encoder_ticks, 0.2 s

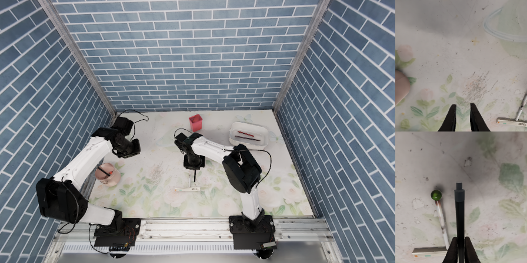R joints 45 111 84 -63 0 47, 259 -54 62, 0 0 -100, -6 -100 0, 7. L joints -12 84 73 -62 0 -27, 306 241 157, 27 -6 -96, 24 -96 12, 20. Camera -138 -86 882, 62 1 -79, -2 -100 -3
2560,3310,3008,1332,2050,2587,7,1913,3009,2878,1343,2047,1739,20

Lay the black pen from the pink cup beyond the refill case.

2570,3339,3017,1340,2046,2582,1,1973,2930,2835,1358,2044,1805,26
